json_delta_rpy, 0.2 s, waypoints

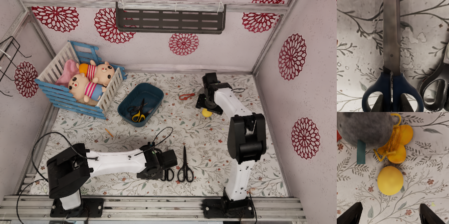R 444 -259 87, 30 -11 -95, -34 -94 0, 79. L 137 19 33, 13 5 -99, 0 -100 -5, 17. Camera -107 -39 918, 53 -2 -85, 0 -100 2

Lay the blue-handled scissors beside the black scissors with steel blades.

{"right": {"position": {"x": -0.1, "y": -0.2, "z": 0.0}, "rotation": {"roll": -0.3, "pitch": 0.2, "yaw": 0.0}, "grip": 0.85}, "left": {"position": {"x": -1.4, "y": 8.3, "z": -10.3}, "rotation": {"roll": 1.6, "pitch": 0.2, "yaw": 0.2}, "grip": 0.00}}
